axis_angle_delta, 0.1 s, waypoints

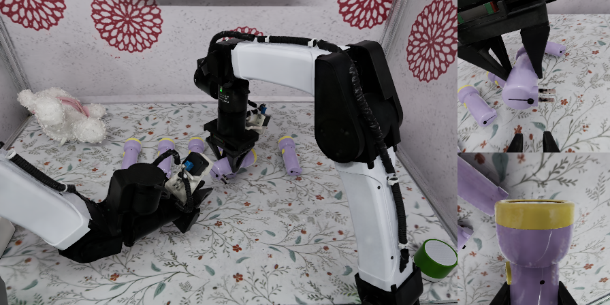R 319 -70 113, -5 3 -100, -73 -68 1, 36. L 249 -13 104, 71 -63 -32, -71 -66 -26, 20. Camera -190 -38 574, 76 -5 -65, -5 -100 1

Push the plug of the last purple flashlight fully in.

right position: 0.0 -0.1 0.2; rotation: -0.06 0.38 -0.92 1.1; gripper: 0.0
left position: 0.1 -0.5 1.4; rotation: -0.93 -0.29 -0.23 3.7; gripper: 1.9
